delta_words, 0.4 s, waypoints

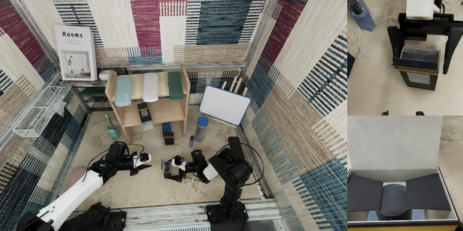R -24 839 300, -97 25 1, 1 -1 100, 88. L -130 736 294, 79 56 25, 18 17 -97, 23. Camera 900, 0 77 64, 100 0 0

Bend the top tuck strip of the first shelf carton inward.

R left 4 down 1 away 1 ccw 1 open 1 L right 0 tipaway 0 close 1
